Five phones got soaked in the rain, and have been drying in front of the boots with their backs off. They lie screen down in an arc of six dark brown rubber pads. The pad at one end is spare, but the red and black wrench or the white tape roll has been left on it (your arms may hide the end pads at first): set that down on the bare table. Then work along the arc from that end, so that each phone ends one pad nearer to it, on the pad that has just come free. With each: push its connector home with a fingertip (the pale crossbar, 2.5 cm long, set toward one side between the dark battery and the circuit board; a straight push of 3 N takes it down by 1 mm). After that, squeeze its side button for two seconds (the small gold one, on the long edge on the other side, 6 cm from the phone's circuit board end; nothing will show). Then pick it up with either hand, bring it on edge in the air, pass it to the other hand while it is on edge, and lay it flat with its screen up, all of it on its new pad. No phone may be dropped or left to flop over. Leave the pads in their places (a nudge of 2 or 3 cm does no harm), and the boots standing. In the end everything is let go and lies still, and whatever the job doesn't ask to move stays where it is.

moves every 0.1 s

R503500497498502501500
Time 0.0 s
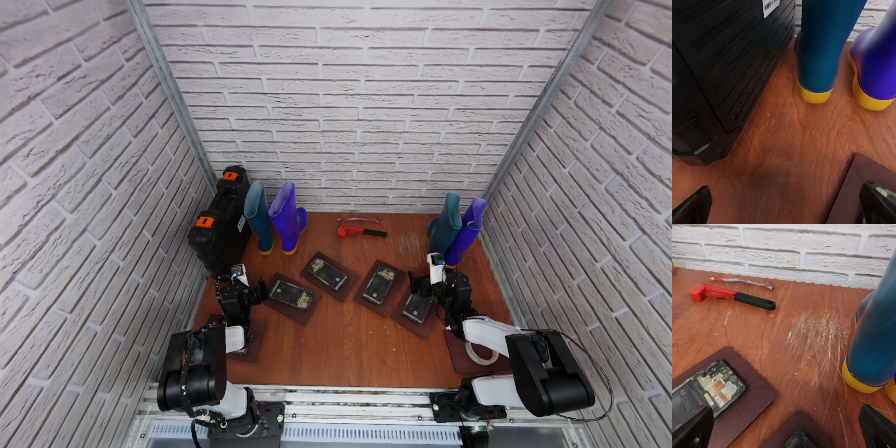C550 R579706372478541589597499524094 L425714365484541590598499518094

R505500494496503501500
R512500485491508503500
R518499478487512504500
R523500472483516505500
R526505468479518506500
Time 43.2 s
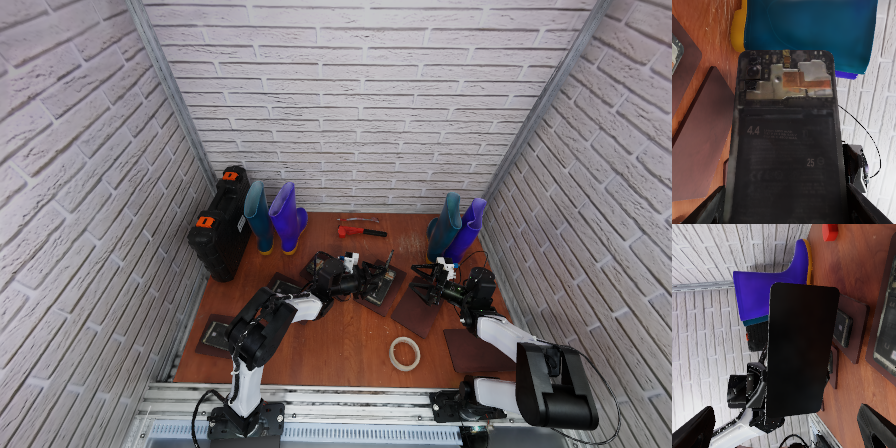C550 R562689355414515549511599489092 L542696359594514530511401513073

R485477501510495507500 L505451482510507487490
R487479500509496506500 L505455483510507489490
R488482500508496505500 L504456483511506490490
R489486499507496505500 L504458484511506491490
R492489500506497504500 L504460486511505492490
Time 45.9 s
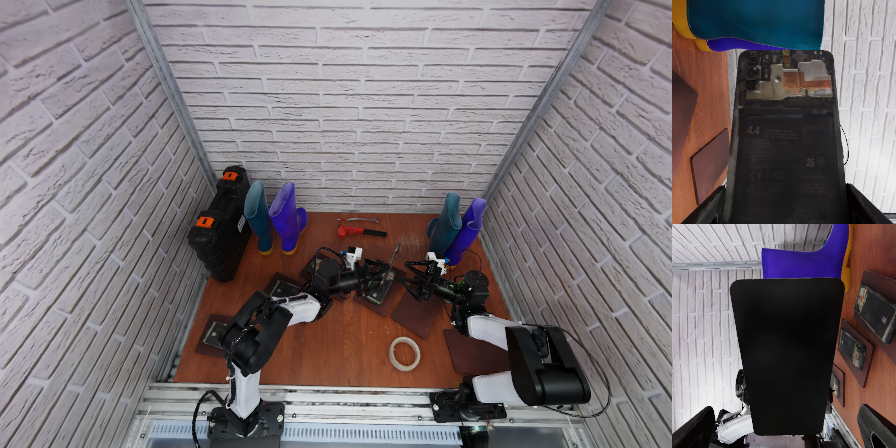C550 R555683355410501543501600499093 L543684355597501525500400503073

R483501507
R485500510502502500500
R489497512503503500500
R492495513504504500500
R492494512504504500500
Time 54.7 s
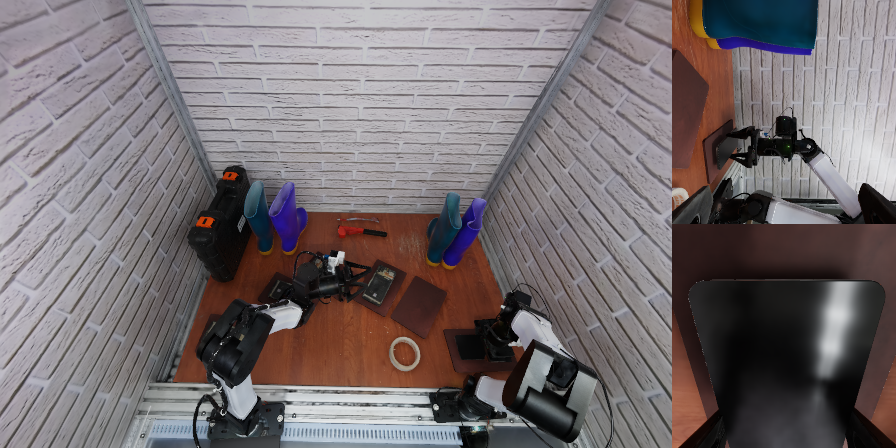C550 R620727314499600500506500400073 L529683351597501525500400503093

R498500498
hold
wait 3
R501503501
R501506500
R501509500
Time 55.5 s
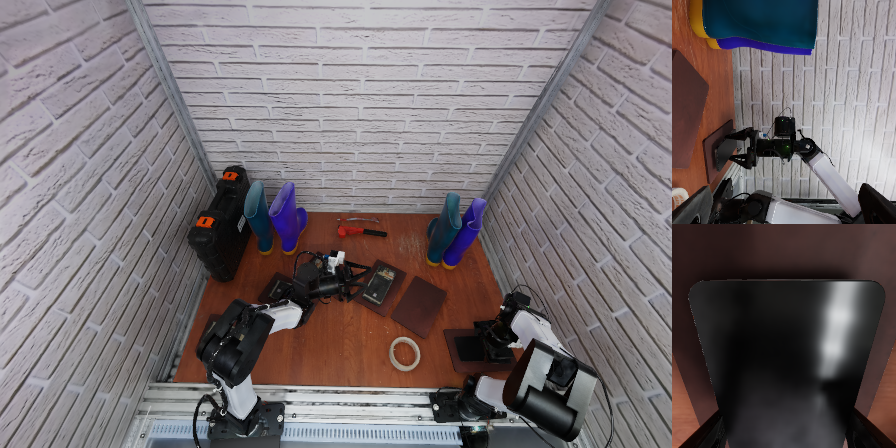C550 R620728313498600499505499400073 L529683351597501525500400503093

R501510502
R503509504
R503508506
R504505506503500499490
R503504506503500499490
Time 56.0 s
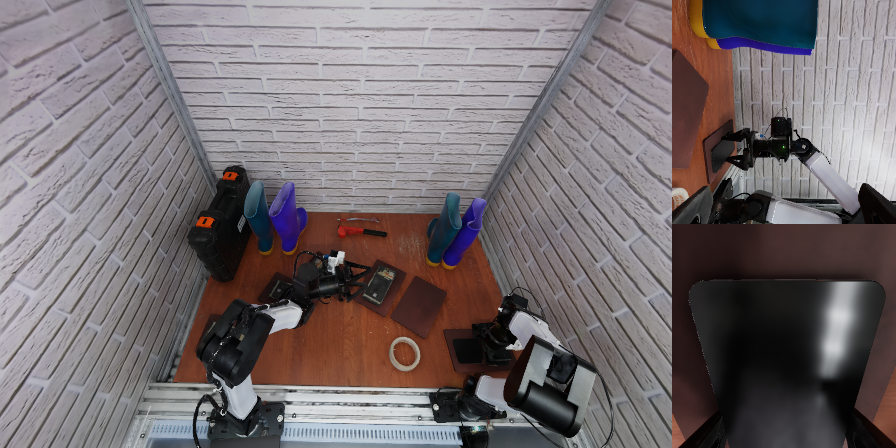C550 R619731312497600498505498400073 L529683351597501525500400503093

R503503505502500499514
R503503505502500499513
R503503505502500499511
R503504509504500499500
R503504509504500499500
R503504509504500499500
R504497509504500499500
R503490509504500499500
R493478518504496499500
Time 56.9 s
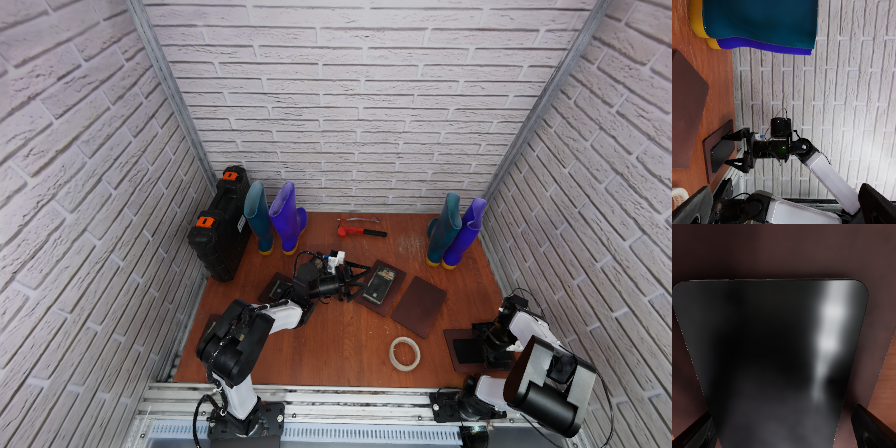C550 R619730311498600496505496400085 L529683351597501525500400503093

R484467529505492499500
R474466536505488499500
R469472532503488500500
R466481525500489501500
R467485524498490502500
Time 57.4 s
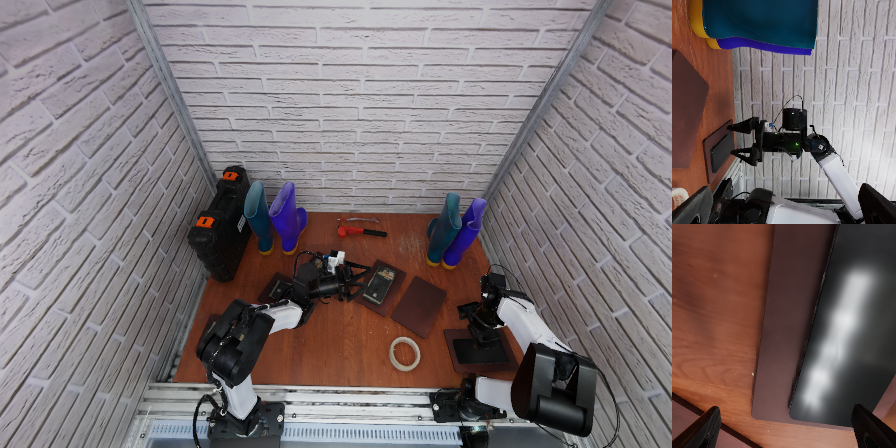C550 R609721324500600501524501403085 L529683351597501525500400503093

R467487527498490501500
R468487529499490501500
R467487529500489501460
R468488529500489501460
R468489529500489501460
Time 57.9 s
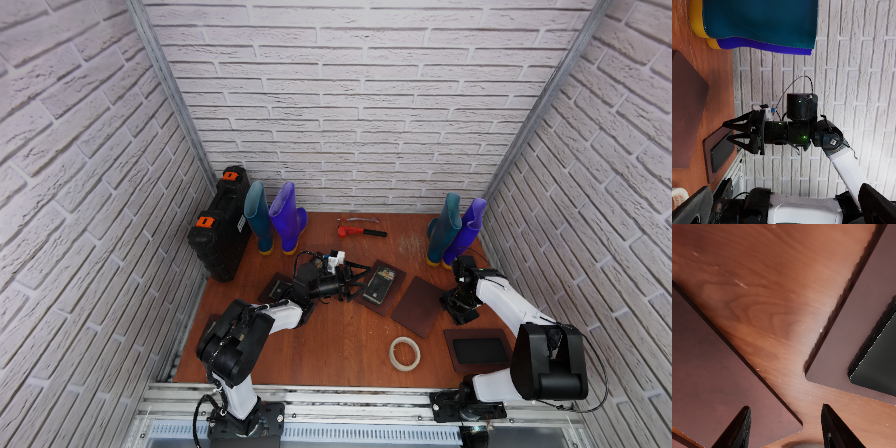C550 R596718336499600500540500409042 L529683351597501525500400503093

R467490529500488501460
R466490529500487500462
R466490529500487500484
R467491529500487500500
R468491528499487500500
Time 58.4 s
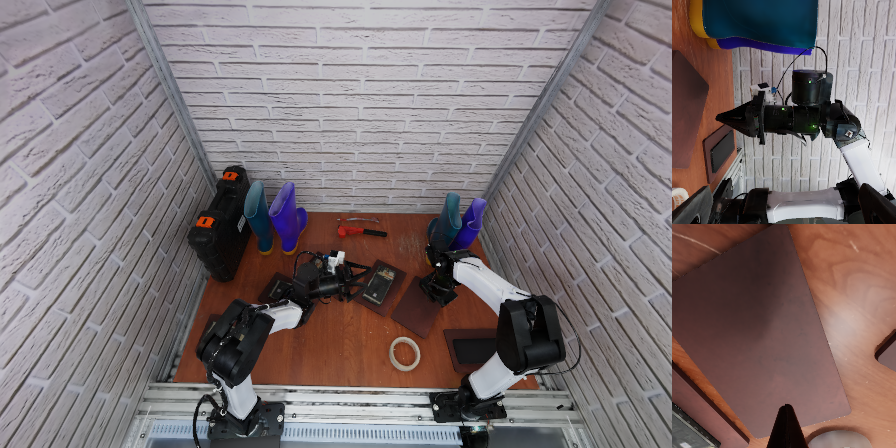C550 R582716349499600500556501417000 L529683351597501525500400503093

R468492527499486500500
R467492527499485500500
R467492527499484500500
R468492526499484500500
R468492526499484500500
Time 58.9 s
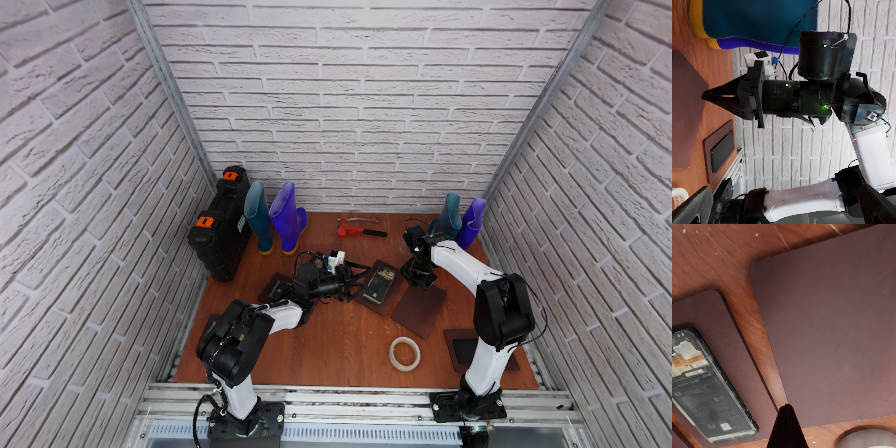C550 R569715362499600501569502428000 L529683351597501525500400503093

R468493524498484499500
R470493522498484499500
R479495513498487499500
R484495509498489499500
R487495507497491499500
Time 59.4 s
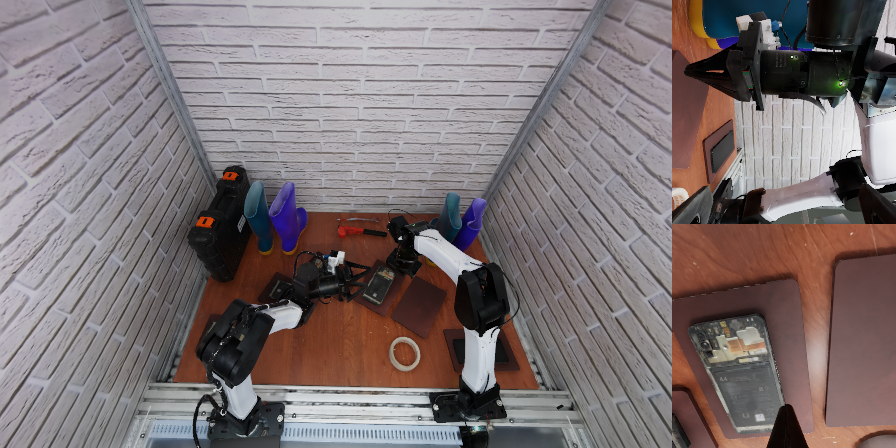C550 R559714371498600501579502438000 L529683351597501525500400503093

R486495509498491499500
R487497507498491499500
R489497503498492499500
R491497503498493499500
R493497502499495499500
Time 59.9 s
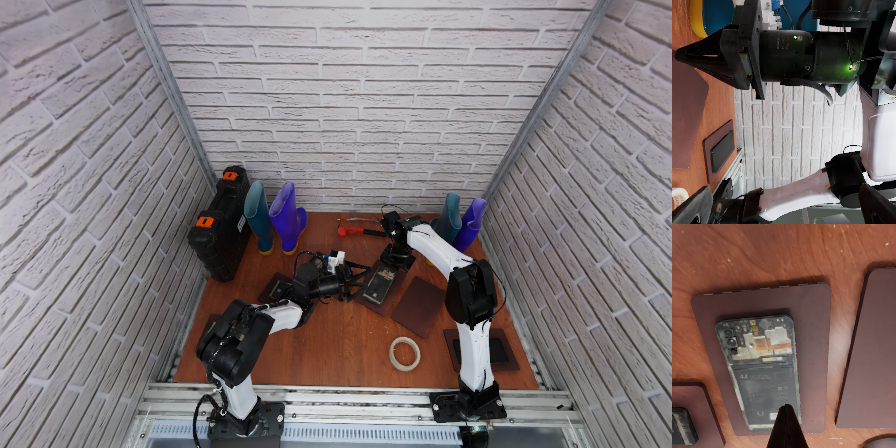C550 R555713374499600500582501443000 L529683351597501525500400503093

R493497502499495499500
R492497502499495499500
R491497504499494499500
R493498503499495499500
R496499500499496499500
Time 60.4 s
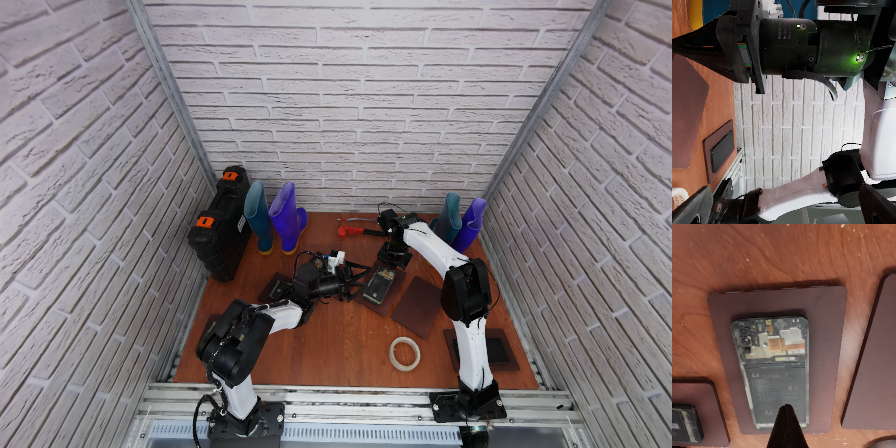C550 R552713376498600500584502446000 L529683351597501525500400503093

R498499498499497499500
R498498498499497499500
R498498499499497499500
R498498499499497499500
R498499499
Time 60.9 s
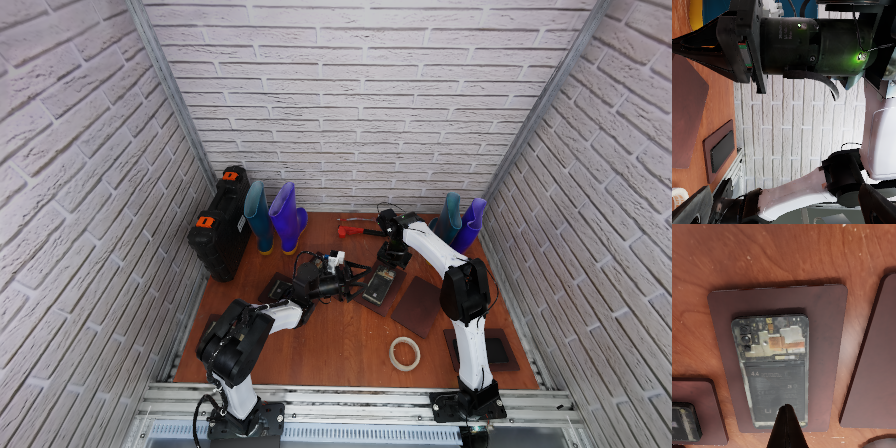C550 R552712376499600500585501448000 L529683351597501525500400503093

hold
hold
hold
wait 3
R500507501500499500500
R500514501
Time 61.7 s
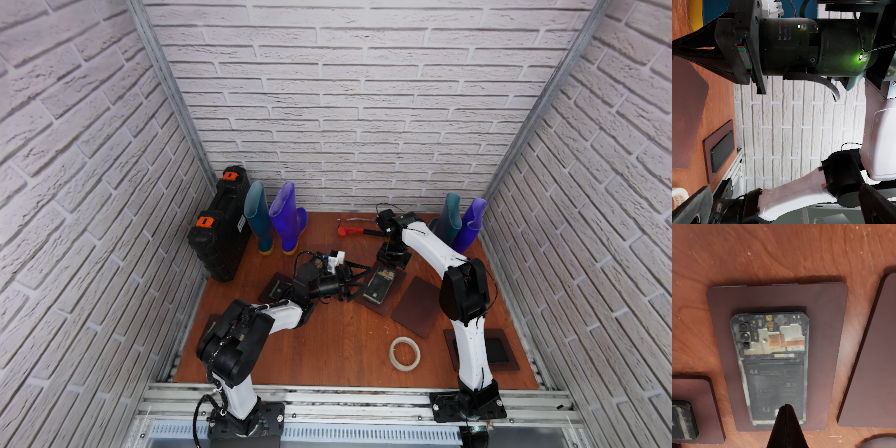C550 R552713376500600499586500449000 L529683351597501525500400503093

R500525501500498500500
R500533500500497500500
R501535500
R500529502
R499523504
